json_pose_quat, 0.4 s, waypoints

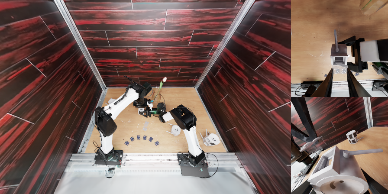R 335 91 106, -1 100 -1, 89 0 -46, 72. L 325 86 188, 14 0 -99, 0 -100 0, 32. Camera -58 26 795, 63 4 -78, 5 -100 -1
{"right": {"position": [0.335, 0.091, 0.106], "rotation": [0.603, -0.606, -0.372, -0.361], "gripper": 0.072}, "left": {"position": [0.325, 0.086, 0.188], "rotation": [0.001, 0.997, 0.000, 0.072], "gripper": 0.032}}

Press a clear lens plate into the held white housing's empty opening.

{"right": {"rotation": [0.600, -0.608, -0.371, -0.364], "gripper": 0.031}, "left": {"position": [0.331, 0.088, 0.170], "rotation": [-0.001, 0.998, 0.001, 0.069], "gripper": 0.026}}
